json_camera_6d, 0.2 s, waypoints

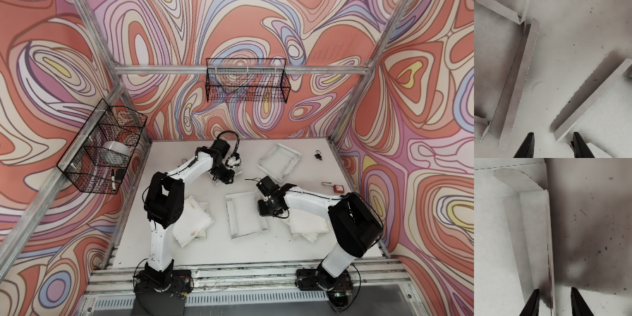R 127 249 894, -17 49 85, 98 0 20, 29. L -41 105 937, 31 49 82, 77 38 -52, 35. Camera 871, 1 -64 -77
{"right": {"position": [0.127, 0.249, 0.894], "rotation": [-0.099, -0.871, 0.481, 0.980, 0.000, 0.201], "gripper": 0.029}, "left": {"position": [-0.041, 0.105, 0.937], "rotation": [0.561, -0.787, 0.256, 0.767, 0.379, -0.518], "gripper": 0.035}}

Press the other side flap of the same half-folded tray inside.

{"right": {"position": [0.126, 0.253, 0.899], "rotation": [-0.106, -0.868, 0.485, 0.977, -0.001, 0.212], "gripper": 0.028}, "left": {"position": [-0.041, 0.105, 0.936], "rotation": [0.562, -0.786, 0.257, 0.767, 0.378, -0.518], "gripper": 0.034}}
